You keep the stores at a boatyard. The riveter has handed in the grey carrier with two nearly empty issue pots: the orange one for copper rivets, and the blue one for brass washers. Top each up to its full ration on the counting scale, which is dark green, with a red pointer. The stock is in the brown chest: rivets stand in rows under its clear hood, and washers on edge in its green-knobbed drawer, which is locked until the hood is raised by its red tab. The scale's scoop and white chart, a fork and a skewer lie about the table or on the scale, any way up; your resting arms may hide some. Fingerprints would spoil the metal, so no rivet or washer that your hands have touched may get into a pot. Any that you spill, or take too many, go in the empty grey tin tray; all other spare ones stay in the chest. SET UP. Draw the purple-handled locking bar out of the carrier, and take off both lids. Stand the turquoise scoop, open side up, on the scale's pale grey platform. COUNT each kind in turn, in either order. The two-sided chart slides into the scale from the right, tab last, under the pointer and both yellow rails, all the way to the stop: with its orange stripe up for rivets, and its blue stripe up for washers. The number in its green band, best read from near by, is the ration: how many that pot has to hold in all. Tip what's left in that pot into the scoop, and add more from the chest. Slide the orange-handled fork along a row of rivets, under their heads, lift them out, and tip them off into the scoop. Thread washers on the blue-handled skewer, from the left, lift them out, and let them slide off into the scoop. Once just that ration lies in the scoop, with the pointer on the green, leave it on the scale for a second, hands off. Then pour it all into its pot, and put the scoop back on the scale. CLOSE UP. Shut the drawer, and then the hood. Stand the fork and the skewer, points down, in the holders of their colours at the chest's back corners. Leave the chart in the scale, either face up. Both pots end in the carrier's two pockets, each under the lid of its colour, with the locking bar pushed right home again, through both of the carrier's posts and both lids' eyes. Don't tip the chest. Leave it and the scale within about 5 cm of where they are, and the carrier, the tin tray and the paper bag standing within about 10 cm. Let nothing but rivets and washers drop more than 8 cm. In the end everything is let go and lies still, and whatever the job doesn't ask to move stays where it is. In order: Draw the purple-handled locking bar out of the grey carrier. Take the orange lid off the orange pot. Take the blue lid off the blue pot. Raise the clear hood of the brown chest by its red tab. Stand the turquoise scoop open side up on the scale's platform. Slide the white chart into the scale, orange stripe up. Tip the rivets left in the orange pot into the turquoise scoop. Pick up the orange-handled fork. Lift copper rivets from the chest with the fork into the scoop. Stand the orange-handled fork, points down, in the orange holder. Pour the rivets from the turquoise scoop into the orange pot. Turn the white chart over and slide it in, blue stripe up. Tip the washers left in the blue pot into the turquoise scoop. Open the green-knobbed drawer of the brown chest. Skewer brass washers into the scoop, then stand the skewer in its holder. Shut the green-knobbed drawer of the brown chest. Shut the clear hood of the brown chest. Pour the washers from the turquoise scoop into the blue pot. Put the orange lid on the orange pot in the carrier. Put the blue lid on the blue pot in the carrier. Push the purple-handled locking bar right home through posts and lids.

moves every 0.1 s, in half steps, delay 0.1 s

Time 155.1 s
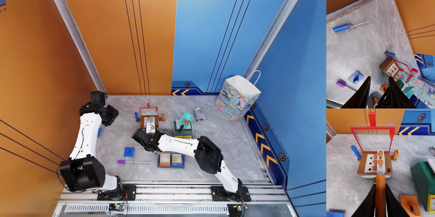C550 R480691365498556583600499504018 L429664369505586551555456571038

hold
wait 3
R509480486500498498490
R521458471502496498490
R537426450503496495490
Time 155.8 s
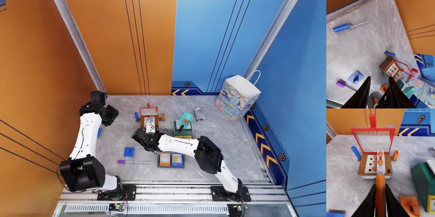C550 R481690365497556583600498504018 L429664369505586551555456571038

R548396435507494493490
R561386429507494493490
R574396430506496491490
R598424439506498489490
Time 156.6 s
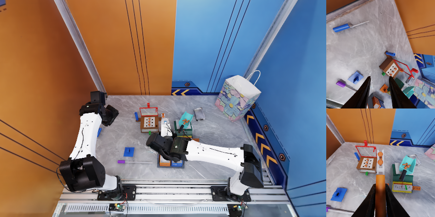C550 R505662347493550586599497510018 L429664369505586551555456571038

R605474556483488538490
R581470569481472538490
R561472569481454537490
R551494559486434519490
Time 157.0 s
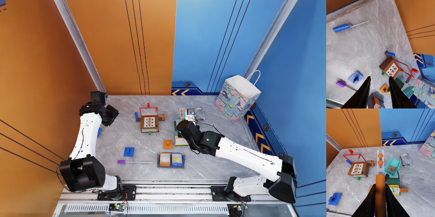C550 R530656357487553584599513507017 L429664369505586551555456571038

R548516547493418504490
R540556516500408490490
R533578493507404484490
R523588475515406483490
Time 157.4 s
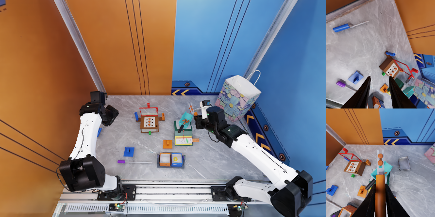C550 R551663367468559574594513531017 L429664369505586551555456571038

R520582469521410483490
R509558476524420489490
R504536481525432493490
R483508487520448500490
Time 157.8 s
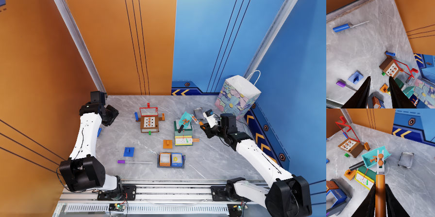C550 R559678363453561564582502558018 L429664369505586551555456571038

R472498491515460505490
R470496494508472509490
R474498495504480509490
R476502495500484510490
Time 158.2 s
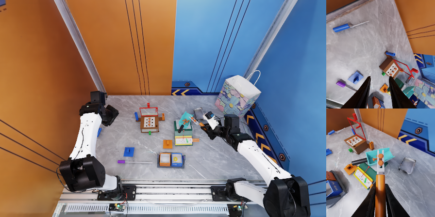C550 R559677363448558562575496566018 L429664369505586551555456571038

R480504494498486511490
R482506493496488509490
R487504495497492507490
R491500496499494504490
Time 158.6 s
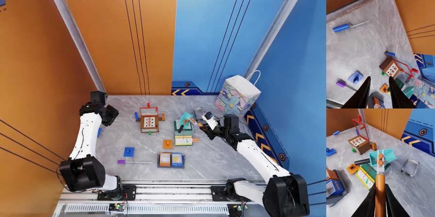C550 R557678362443557559571498570018 L429664369505586551555456571038

R495498497
hold
hold
hold
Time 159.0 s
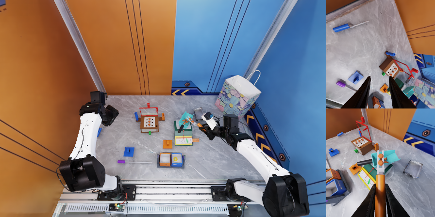C550 R556677362441556558570499572018 L429664369505586551555456571038

hold
R500498502487502488490
R498494500477500476490
R497486505469500466490
R498482500465500458490
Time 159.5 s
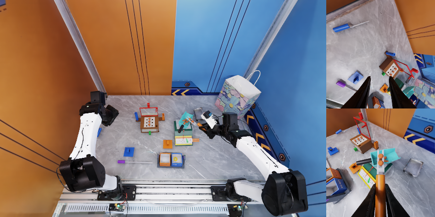C550 R555676363443562555570500572018 L429664369505586551555456571038

R502492491461502457490
R509502484458504455490
R510506480459506459490
R512506479464504462490
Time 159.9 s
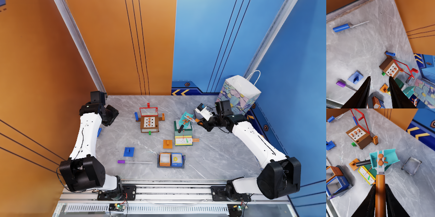C550 R553672367455577544568499573018 L429664369505586551555456571038

R510504480469504467490
R511502482472504471490
R509500484474504473490
R507496484476504474490
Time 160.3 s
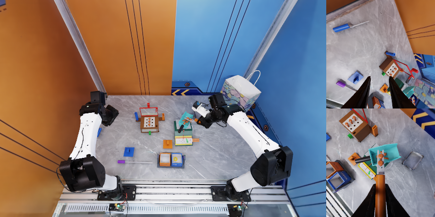C550 R552671367466588533568499573018 L429664369505586551555456571038

R507496484476504474490
R507496484477504476490
R507496484477504476490
R507496484476504474490
